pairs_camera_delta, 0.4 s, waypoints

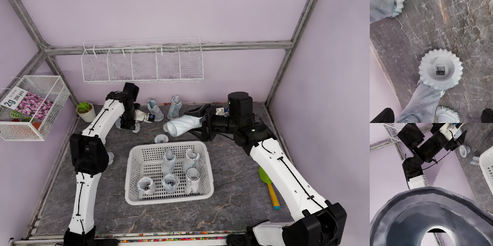R 16 -5 678, -88 -8 47, 15 89 44, 58. L -266 -16 1002, -11 30 95, -12 94 -31, 81. Camera 876, -1 -64 -77

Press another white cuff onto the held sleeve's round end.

R: rotation rx=+0.0 ry=+0.1 rz=+0.1 grip=-41 | L: position x=-8 y=+9 z=+11 rotation rx=-3.0 ry=-1.8 rz=+1.0 grip=-1
